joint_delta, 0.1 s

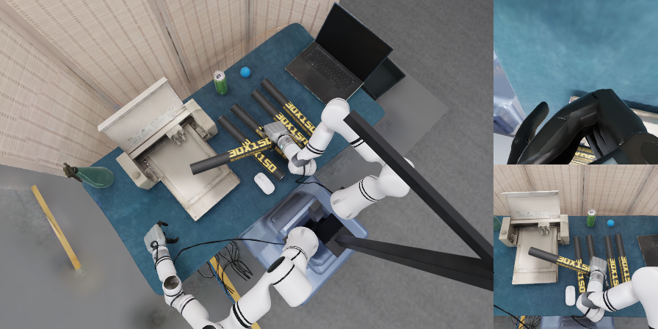R joints 98 -83 17 -109 50 85 -29, 374 -80 147, 1 55 -84, 93 -32 -20, 48, tips -27 93 121, -37 132 139, -36 83 85, -46 84 66, -63 80 59. L joints 0 -70 -61 -70 41 -17 47, 352 481 104, -14 -51 -85, 97 8 -21, 69, tips 8 83 128, 21 142 144, 23 80 81, 36 84 68, 53 80 60. Camera 188 199 1258, 15 -13 -98, -65 -76 0

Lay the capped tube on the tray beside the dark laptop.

R471524492465515528538476i500500500m500500500 L500500500500500500500506t500501499
